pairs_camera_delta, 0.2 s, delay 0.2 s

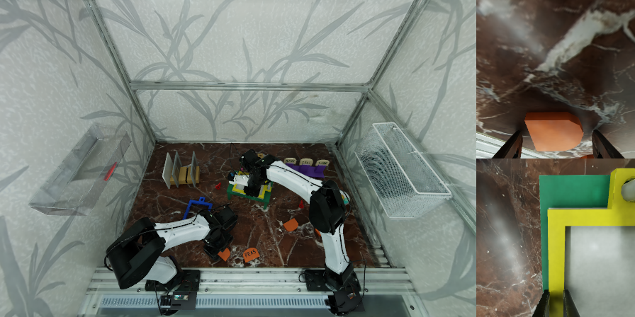R 48 156 893, -23 56 79, 28 -74 61, 12. L -64 387 810, 18 74 65, 63 -60 50, 64. Camera 886, 1 -64 -77

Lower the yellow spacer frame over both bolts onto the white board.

R: position x=+4 y=+4 z=-5 rotation rx=-1.4 ry=+0.9 rz=-0.8 grip=+30 | L: position x=+0 y=+1 z=+0 grip=-42
